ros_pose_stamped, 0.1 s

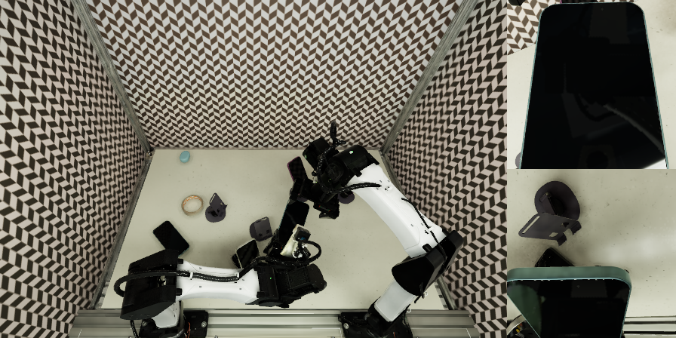R 268 -91 253, 6 27 -96, -31 -91 -27, 93. L 201 -38 190, 92 -18 -34, -28 -92 -27, 71. Camera -112 63 905, 63 0 -78, 0 -100 0
right_pose: {position: {x: 0.2682, y: -0.0912, z: 0.2530}, orientation: {x: -0.977, y: 0.162, z: -0.008, w: 0.138}}
right_gripper: {position: 0.0934}
left_pose: {position: {x: 0.2013, y: -0.0385, z: 0.1896}, orientation: {x: -0.794, y: 0.198, z: -0.573, w: 0.029}}
left_gripper: {position: 0.0713}

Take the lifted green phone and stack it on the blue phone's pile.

right_pose: {position: {x: 0.2385, y: -0.0994, z: 0.2667}, orientation: {x: -0.979, y: 0.148, z: -0.007, w: 0.139}}
right_gripper: {position: 0.0940}
left_pose: {position: {x: 0.1892, y: -0.0326, z: 0.1843}, orientation: {x: -0.816, y: 0.192, z: -0.543, w: 0.049}}
left_gripper: {position: 0.0565}
